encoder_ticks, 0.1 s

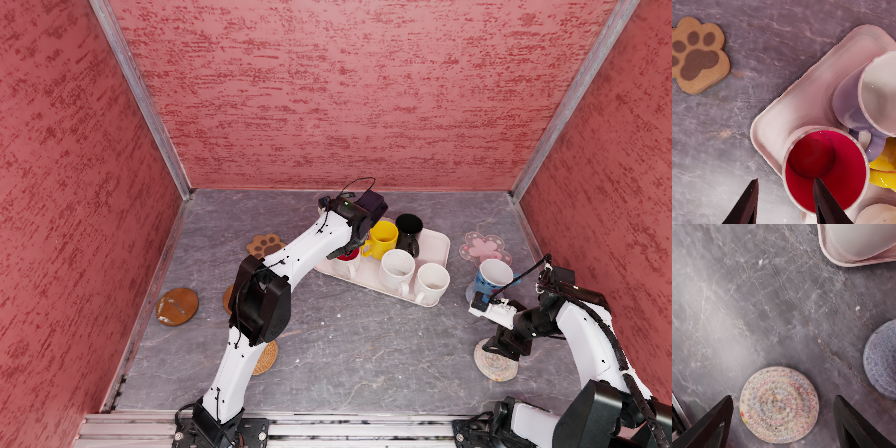R joints -20 69 47 -66 -24 -83, 197 -308 97, 18 35 -92, 89 -46 -1, 74. L joints -38 128 121 -70 -27 -63, 424 62 132, 43 24 -87, 47 -88 -1, 41. Camera -119 62 883, 63 0 -77, 0 -100 1
1816,2836,2587,1300,1774,1101,74,1610,3505,3425,1252,1741,1329,41

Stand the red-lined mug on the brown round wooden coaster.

1816,2836,2587,1300,1774,1103,75,1612,3507,3417,1262,1743,1330,40
